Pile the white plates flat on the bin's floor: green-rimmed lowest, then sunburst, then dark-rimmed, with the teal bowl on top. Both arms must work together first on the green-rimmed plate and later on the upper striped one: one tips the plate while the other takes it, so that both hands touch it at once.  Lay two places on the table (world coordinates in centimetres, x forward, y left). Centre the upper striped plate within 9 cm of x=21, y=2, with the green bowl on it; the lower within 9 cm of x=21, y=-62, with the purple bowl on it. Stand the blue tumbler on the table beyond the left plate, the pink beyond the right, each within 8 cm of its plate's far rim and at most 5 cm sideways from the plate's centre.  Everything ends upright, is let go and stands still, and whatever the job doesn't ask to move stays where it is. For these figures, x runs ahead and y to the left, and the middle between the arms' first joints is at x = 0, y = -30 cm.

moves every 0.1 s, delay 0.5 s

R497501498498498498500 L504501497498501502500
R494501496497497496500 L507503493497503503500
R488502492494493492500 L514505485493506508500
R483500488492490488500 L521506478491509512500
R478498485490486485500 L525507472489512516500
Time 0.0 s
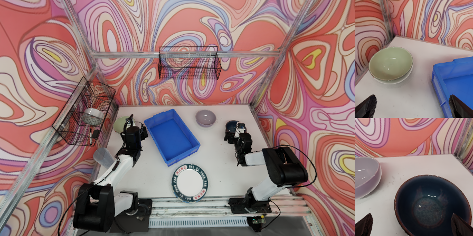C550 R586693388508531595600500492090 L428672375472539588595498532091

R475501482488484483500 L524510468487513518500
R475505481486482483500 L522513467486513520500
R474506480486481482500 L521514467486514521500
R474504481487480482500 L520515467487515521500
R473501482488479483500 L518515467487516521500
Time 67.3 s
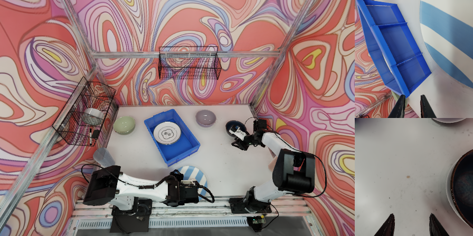C550 R583700372457581541564495577039 L491694314505561579480578441020

R498493509507499505500 L497507475504515492500
R498495506504499504500 L498504482504511492500
R498495505504500504500 L497503487503508493500
R498495504503500503500 L498501490503507493500
R498495504503500503500 L497501493503506494500
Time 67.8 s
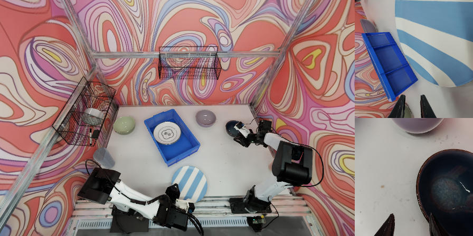C550 R588701380453571552569492572039 L491700298530558576468581451020

R498497503503500503500 L496500496503505494500
R499498501 L497499497503504495500
L497498500504502495500
L497499500504502496500
L496500500504502496500
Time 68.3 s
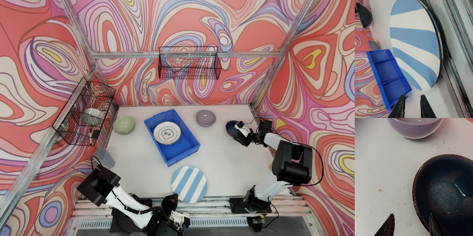C550 R588700382452569554569492572039 L491703289545556569465582455020

L495501500504503497500
L495500503504502497500
L496499506504500498500
L496498507504499498500
L497497507504499498500
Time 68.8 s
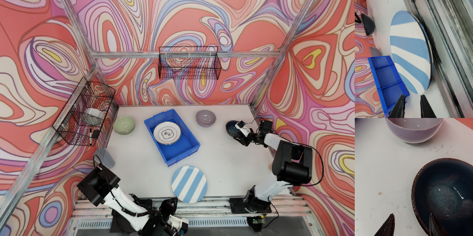C550 R587699382450567555569492572039 L491703285551555566466583456020

L497497507504499498500
L497497507504500498500
L497497506504500498500
L498498505503500499500
L500498502
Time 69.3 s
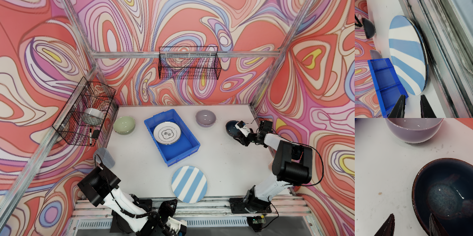C550 R587699382450567555569492572039 L491704284553555564465583457020

hold
hold
hold
hold
R499501502
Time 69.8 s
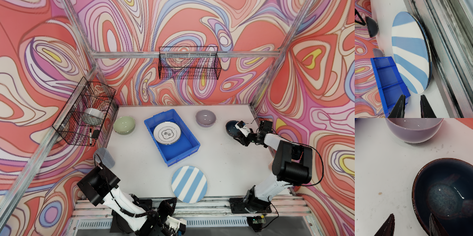C550 R587699382450567555569492572039 L490703286554552566467585459020

R497503504
R494508509
R492514513
R489519516
R489520516
R492517515
R497512512
R498510511500502497500
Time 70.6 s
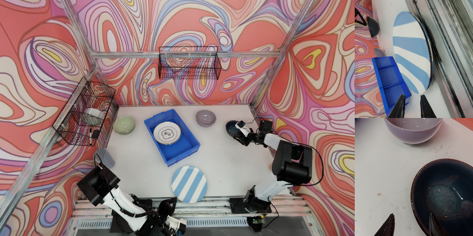C550 R587700383450566556569492572039 L490703286554552567467586460020

R498510510500501497500
R497512510
R497512510
R498510510
R498510509
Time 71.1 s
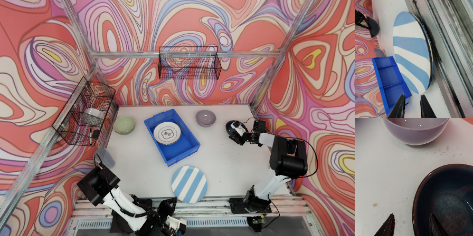C550 R583705387449566555569493572039 L490703286554552567467586460020

R498511507498502498500
R499510506498502498500
R500509505498502498500
R501509503497502498460
R501508503497502498460
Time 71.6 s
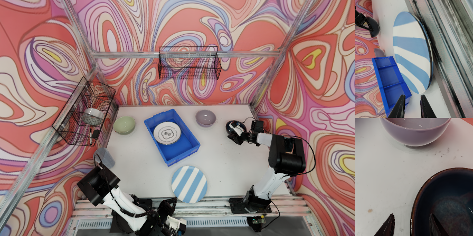C550 R581707389449565556568492573039 L490703286554552567467586460020

R501509502497502499483
R501510501497501498491
R501510501497501498491
R501510501497501498491
R501510500497501499491
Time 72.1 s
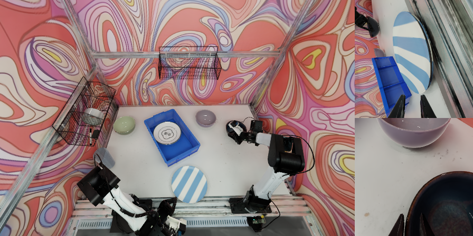C550 R581707390449565557569491572009 L490703286554552567467586460020

R501509498496501499491
R500509496496501500491
R500509496496501500491
R500510496496501500491
R500509496496501500491
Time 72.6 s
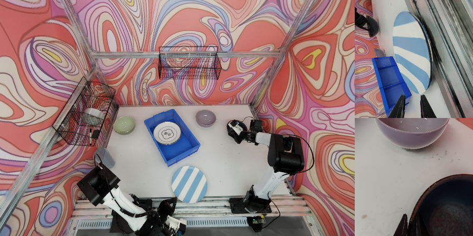C550 R581707391450565557569489572009 L490703286554552567467586460020

R500509496496501500491
R500509496496501500491
R500508497497501500491
R500506498
R497498500500499499491
R494490502503498498491
R484475501505495497491
R474460500507491496491
R465447497509488496491
R462435496512487496491
R466427502517487496491
R480431511520490497491
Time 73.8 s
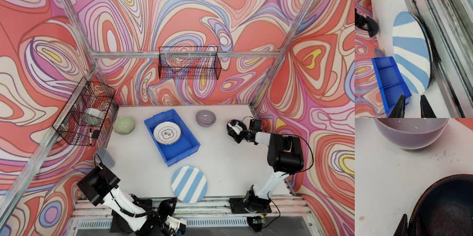C550 R580707392451566557568488572009 L490703286554552567467585460020

R481432514521490497491
R476435512520489497491
R467432508520486497491
R460428508522483498492
R472434510522487499491
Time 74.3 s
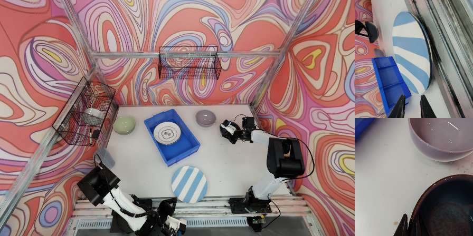C550 R566699385446571546558491581009 L490703286554552567467585460020

R473436511522488500492
R469439509521487500492
R461436509521484500492
R453435509522482502492
R453438510521482503492
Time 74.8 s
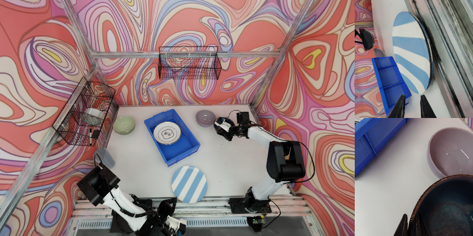C550 R555691384443571541547488587009 L490703286554552567467585460020

R455445509519483503492
R454451509517482504492
R453455508516482504492
R452454507516482505492
R450453506517483507492
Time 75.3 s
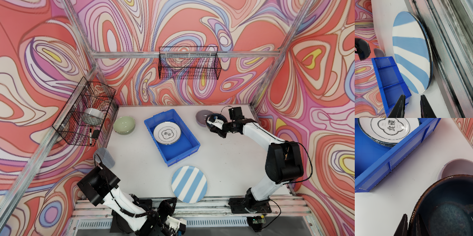C550 R541682383438570535533483593009 L490703286554552567467585460020

R449452505517483508492
R449452505517483509492
R449453505516483509492
R448454505515483510492
R447455504515483510492
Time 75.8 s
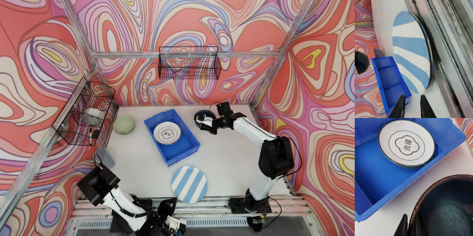C550 R524679382434571525516481597009 L490703286554552567467585460020

R447459503514484511492
R447461502512484512492
R449465502510485512492
R449468503509486512492
R451473503507488512492
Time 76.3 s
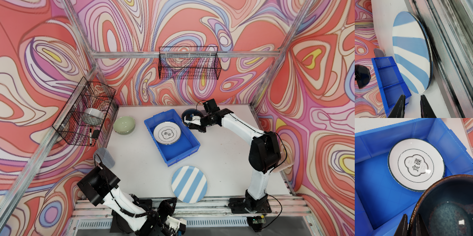C550 R506677382431570516501479598009 L490703286554552567467585460020

R452476502505489512492
R454480502502491513492
R456481503500493513492
R461483503501494513492
R465484504502494513492
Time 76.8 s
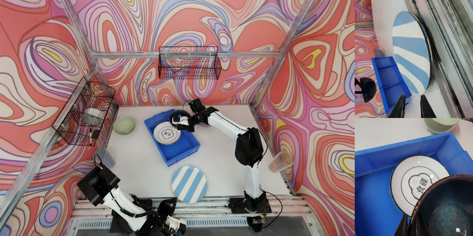C550 R489681381429571506489481598009 L490703286554552567467585460020

R473484504504495514492
R477483506506495515492
R481481507508495515492
R483483507509495515492
R484478507509495514492
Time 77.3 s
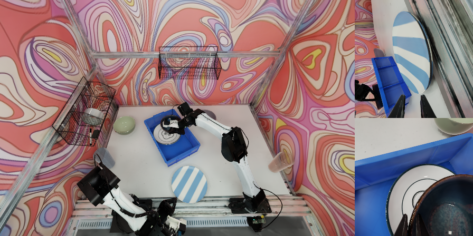C550 R477693381430572496485491599009 L490703286554552567467585460020

R487481505507495512492
R490486501505496509492
R492490500503496508492
R493493499502496507492
R494493498502496506492
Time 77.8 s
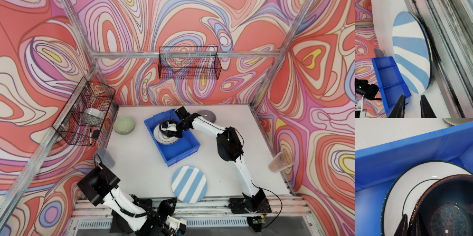C550 R474700381429570496486491599009 L490703286554552567467585460020

R495495497501497505492
R496498496500497505492
R497501495499497504492
R499504494497497502492
R500504493497497502492
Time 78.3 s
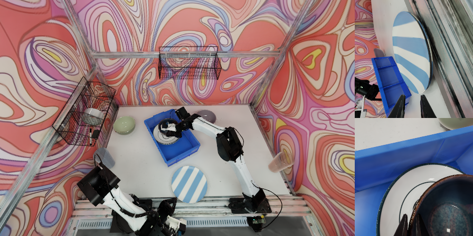C550 R474700382427569497486490598009 L490703286554552567467585460020

R500504493497497501492
R500505493496498501492
R500505493496498501532
R500505493496498501532
R500504493497497501523
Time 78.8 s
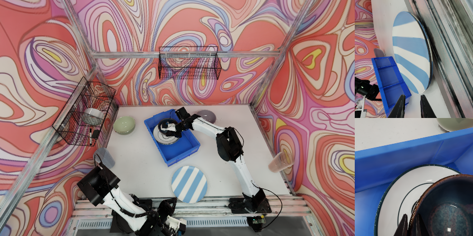C550 R473700382427568497486488598009 L490703286554552567467585460020

R500500494498498502500
R500499495498498502500
R500499497
R500496499
R500496501
R500497501
R500497501
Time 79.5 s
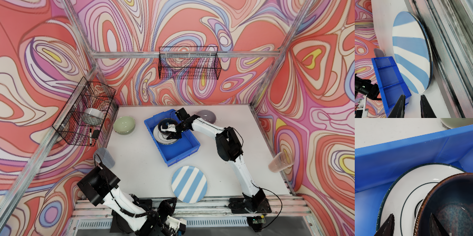C550 R473703381427568494484492598039 L490703286554552567467585460020

R501497501
R501497501
R500497501
R500497501
R500497501
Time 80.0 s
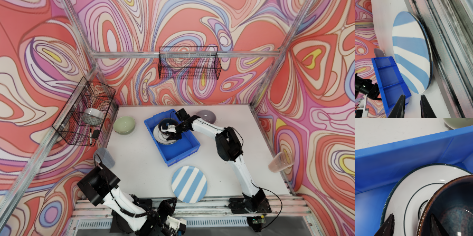C550 R473702380426567493483492598039 L490703286554552567467585460020

R500497501
R500497501
R500497501
R500497501
R500497500
R499497500
R500498500
R500498501
R500498501
R500498500
R500498500
R500498500
R500498500
R500498501
R500498500
R500498500
R502495501 L500500500500500500512
R505493501 L500500500500500500512
R512487501 L500500500500500500507
R518481501
R524476498502500499500
R527475494502499498500
R526477484504497495500
R524479477505495493500
R525483471507494491500
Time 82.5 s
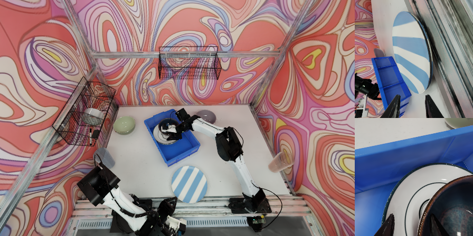C550 R475701380427567492483493598039 L490703286554552567467585460032

R528487470508494489500
R528489468509493488500
R527491468510491487500
R527492468511490487500
R528494468511490487500
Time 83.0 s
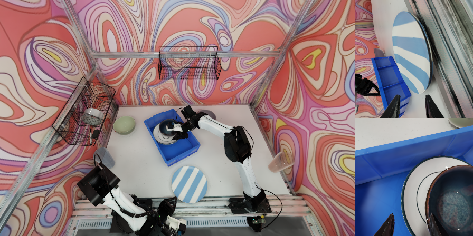C550 R485693374431571491480493598039 L490703286554552567467585460032

R530496467511490486500
R530497468511489486500
R531501469511488486460
R532506469511487486460
R532514471510486484483
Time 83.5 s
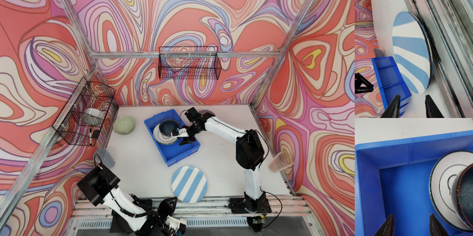C550 R496688360441580490468489594039 L490703286554552567467585460032

R532519473510486483500
R530526476509485483500
R530531478508485482500
R528532482507485483500
R525530486507486484500
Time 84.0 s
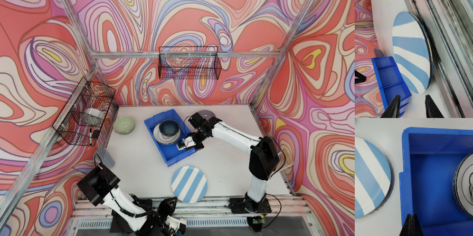C550 R507687346455589491453485587000 L490703286554552567467585460032

R520524491506488487500
R516520495506489490500
R513517497506491491500
R513517497505492492500
R511515497505493492500
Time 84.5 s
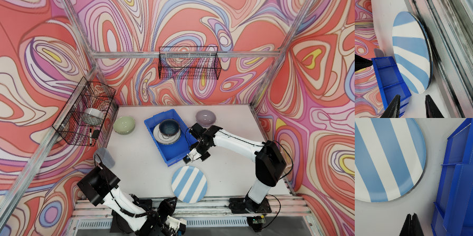C550 R517698335474596489435492576000 L490703286554552567467585460032

R510513499504494493500
R508510500504495494500
R508510500503495494500
R509512498503495494500
R509513497503495493500
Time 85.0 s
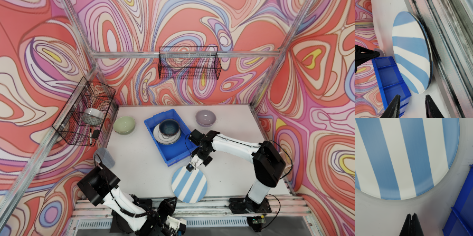C550 R521704332484598489428495569000 L490703286554552567467585460032

R509512497502495494500
R507509500502496495500
R506508502502497496500
R506507502502498496500
R506507501502499496500
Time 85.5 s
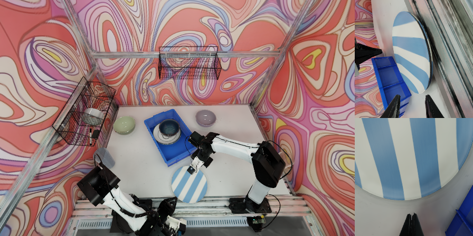C550 R522706331487599490424497565000 L490703286554552567467585460032

R506507501502499495500
R505506501501499496500
R503504501501499497500
R502504500
R501504499
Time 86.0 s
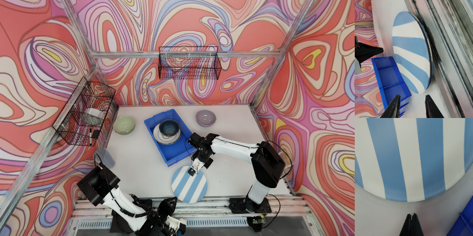C550 R523707330488599491423497564000 L490703286554552567467585460032

R501503498
R500502498
R500501499
hold
hold
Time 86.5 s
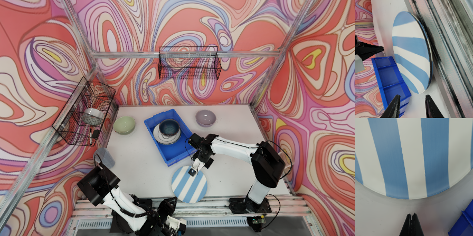C550 R524707331491599493422498563000 L490703286554552567467585460032

hold
hold
R500502499
R500504499
R501509499
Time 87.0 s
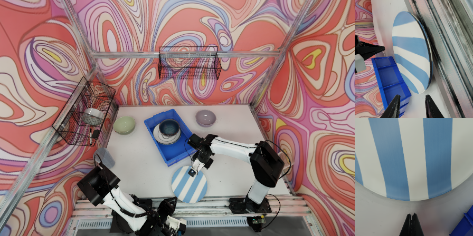C550 R524708331492599492422499563000 L490703286554552567467585460032

R500513499
R499516500
R498516502
R496515502
R495514502
R495509502
R494508500
R493510498
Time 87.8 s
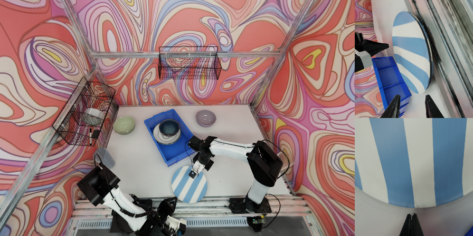C550 R526713329494599491422501563000 L490703286554552567467585460032

R493511497
R492511495
R492511493
R493511493
R493511492
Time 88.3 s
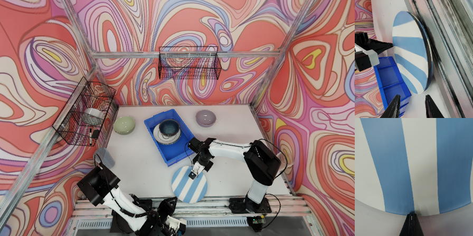C550 R525716330493599492422500562000 L490703286554552567467585460032

R495511492497502500500
R495510492497501500500
R496510492496501501500
R495510492496501501500
R495510492496501501500
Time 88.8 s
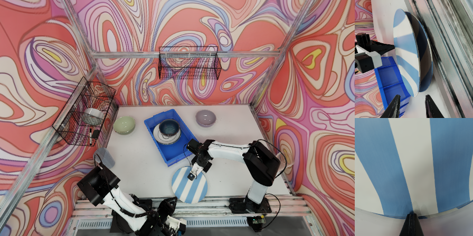C550 R523716329493600494421498562000 L490703286554552567467585460032

R495510492496501501500
R495510492496501501500
R495510492496501501500
R495510492496501501500
R495510492496500501500 L501501500
R495510492496500501500 L503502501500500499500
R495510492496500501500 L506505503499500498500
R495510492496500501500 L509507504
R495510492496500501500 L512508507
R495510492496500501500 L516508507499501497500
R495510492496500501500 L517508507498501497500
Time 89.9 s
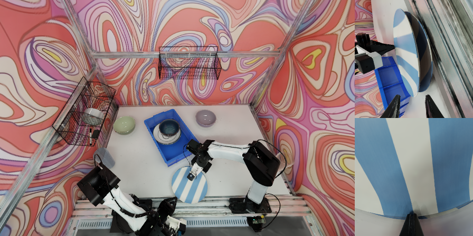C550 R523716329493600495422498562000 L490703286554552567467585460032

R495510492496500501500 L518506504498502497500
R495510492496500501500 L518504501498503497500
R495510492496500501500 L516503500498503497500
R495510492496500501500 L514503501498502497500
R495510492496500501500 L513502501498502497500
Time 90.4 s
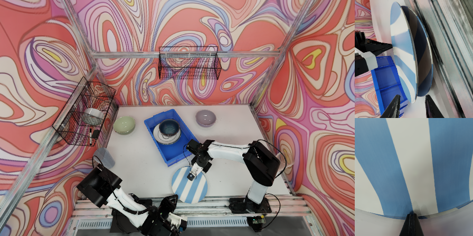C550 R523716329493600495422498562000 L492708290552551568467586460032

R495510492496500501500 L512501500498502497500
R495510492496500501500 L511501499498502497493
R495510492496500501500 L511501499498502497493
R495510492496500501500 L509501499498501497486
R495510492496500501500 L508499498498501497489
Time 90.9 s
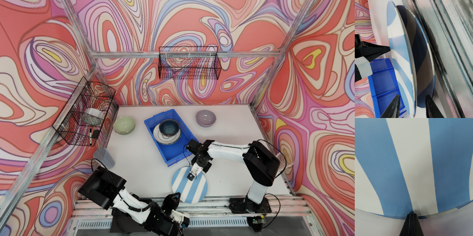C550 R523716329493600495422498562000 L495710293552551568467586461032

R495510492496500501500 L507498498497501497494
R495510492496500501500 L506498498497501497500
R495510492496500501500 L506498498498501497500
R495510492496500501500 L506497498498501497500
R495510492496500501500 L505497498498500497494
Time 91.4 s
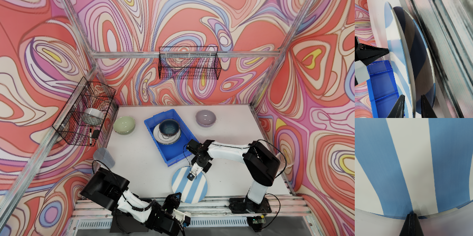C550 R523716329493600495422498562000 L496711293553551568467586461016

R495510492496500501500 L503498499498500498494
R495510492496500501500 L502498499
R495510492496500501500 L502498499
R495510492496500501500 L502498500
R495510492496500501500 L501498500
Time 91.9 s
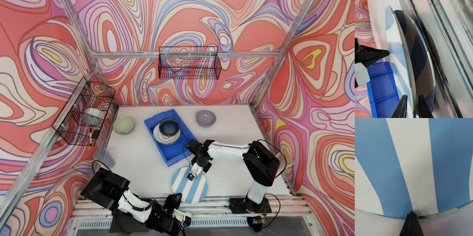C550 R523716329493600495422498562000 L497711293554552567467586460013

R495510492496500501500 L501498500
R495510492496500501500 L501498500
R495510492496500501500
R495510492496500501500
R495510492496500501500
R495510492496500501500
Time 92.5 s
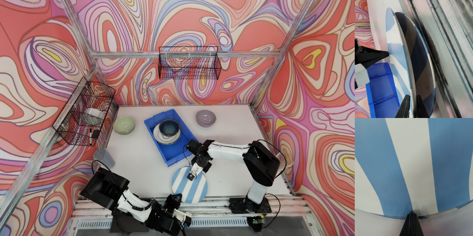C550 R523716329493600495422498562000 L498711293555552566468585459009

R495510492496500501500
R495510492496500501500
R495510492496500501500
R495510492496500501500
R495510492496500501500 L501499500501500499491
R495510492496500501500 L501499500501500499491
R495510492496500501500
R495510492496500501500
R495510492496500501500
R495510492496500501500
R495510492496500501500
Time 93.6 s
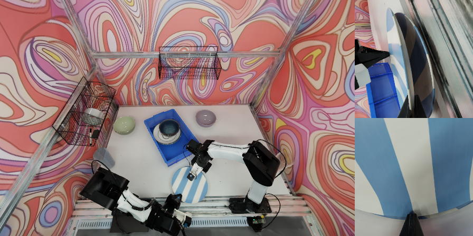C550 R523717329493600495422498562000 L498711293555552566468586459005

R495510492496500501500
R495510492496500501500
R495510492496500501500
R495510492496500501500
R495510492496500501500
R495510492496500501500
R497503494497500501500
R499497496
R505486495499500500500 L501498501501499499496
R511476494 L502496501501499498496
R521471487 L502489502503499497496
R527469482 L502484503506498496496
R532474477 L499475503512499497496
R535479475 L496470505519499499496
R535482475 L493469505522499500496
R534483476 L493469507523498499496
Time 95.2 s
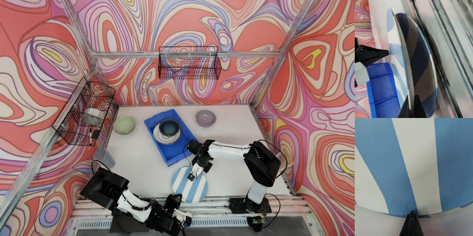C550 R525714328494600494422499562000 L498711293555551566469586459005

R533484477 L493470508523498499496
R531485478 L493470508523498499496
R525488483 L488464511526497498496
R519491487 L483460514530497497496
R512495492 L477457522529493494496
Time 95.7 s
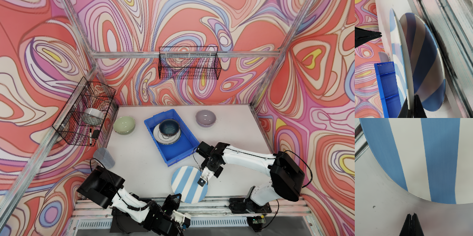C550 R538706318494600494421498562000 L496706292557544570467589470005

R508497495 L472458528527490492496
R505497498 L471460533520485489496
R503496500 L471463535514482486496
R502496500 L471467537508478484496
R502496500 L471472536505477484496
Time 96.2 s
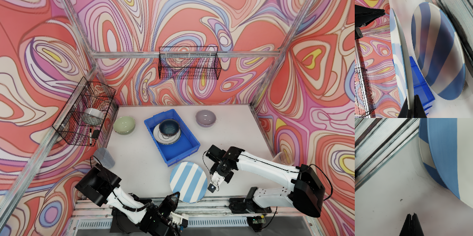C550 R546702312493600494421498562000 L493698294559528576466594491005

R501497500 L471477533501477484496
R501498500 L472481530499478484496
L471487527497479484496
L471493525496479485496
L471496522495479486496
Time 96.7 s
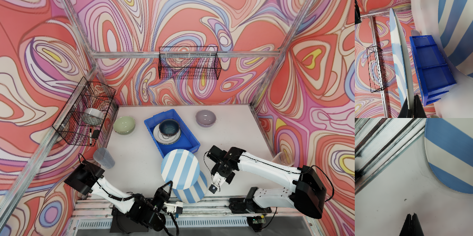C550 R547702311494600494421499562000 L484688307547511587482598498005

L473496520494479486496
L472496518494479485496
L468501518494479486496
L463506516493479487496
L461507514494478488496
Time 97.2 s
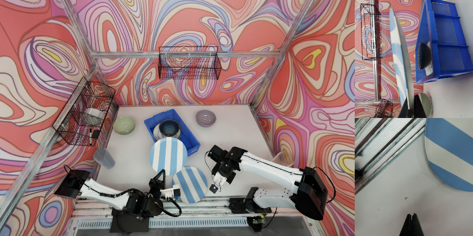C550 R547702311493600494422499562000 L474683318524508597505599490005

L461506512494478488496
L461505510495477489496
L461509507494478493496
L463511504493478495496
L466516500490481501496
